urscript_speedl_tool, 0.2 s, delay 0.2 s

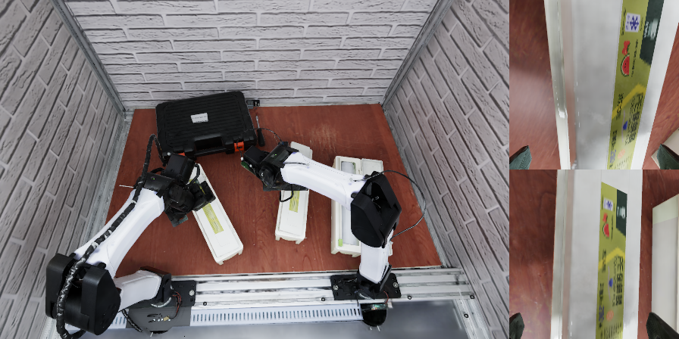R 123 765 414, 35 85 39, 94 -32 -13, 97. L -165 771 323, 23 95 19, 82 -30 50, 97. Camera 878, 1 86 51, 100 -1 0

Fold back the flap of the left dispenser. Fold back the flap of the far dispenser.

speedl(in_tool([-0.005, 0.036, 0.000, -0.04, 0.00, -0.04]), a=5) # right
rq_move(0) # right
speedl(in_tool([0.007, 0.037, 0.000, -0.03, 0.01, -0.01]), a=5) # left
rq_move(0) # left
